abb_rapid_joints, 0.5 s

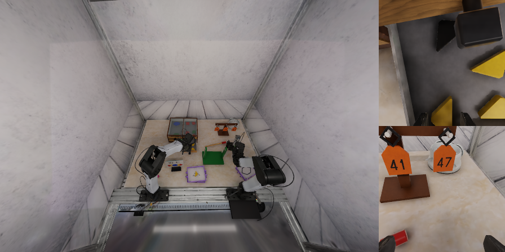R joints 2 89 21 45 17 2, 382 -342 95, 89 -26 -37, -25 -96 8, 88. L joints -37 106 68 -30 -9 -23, 348 81 56, 40 -9 -91, -21 -98 1, 31. Camera -117 59 902, 65 -1 -76, -1 -100 0
T_ROB_R: MoveAbsJ [2.5,89.1,21.3,44.9,17.0,2.2], vmax, fine, tool0;
T_ROB_R: g_MoveTo 88.2;
T_ROB_L: MoveAbsJ [-36.8,106.2,68.2,-30.3,-9.0,-23.4], vmax, fine, tool0;
T_ROB_L: g_MoveTo 31.1;

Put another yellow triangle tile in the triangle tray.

T_ROB_L: MoveAbsJ [-36.9,105.9,68.0,-31.0,-9.2,-23.5], vmax, fine, tool0;
T_ROB_L: g_MoveTo 10.9;
